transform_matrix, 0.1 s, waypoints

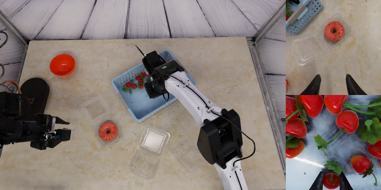R 467 -59 19, 16 6 -99, 38 -92 0, 23. L 277 267 141, 17 -52 -84, -96 10 -26, 42. Camera 156 7 761, 37 -1 -93, -2 -100 0
right matrix: 0.911 0.381 0.160 0.467 0.376 -0.925 0.062 -0.059 0.171 0.003 -0.985 0.019; gripper: 0.023
left matrix: -0.223 -0.960 0.170 0.277 -0.846 0.104 -0.523 0.267 0.484 -0.260 -0.836 0.141; gripper: 0.042

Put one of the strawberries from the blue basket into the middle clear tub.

right matrix: 0.909 0.383 0.163 0.456 0.378 -0.924 0.060 -0.053 0.173 0.007 -0.985 0.099; gripper: 0.020
left matrix: -0.216 -0.960 0.179 0.277 -0.849 0.094 -0.521 0.266 0.483 -0.264 -0.835 0.142; gripper: 0.041
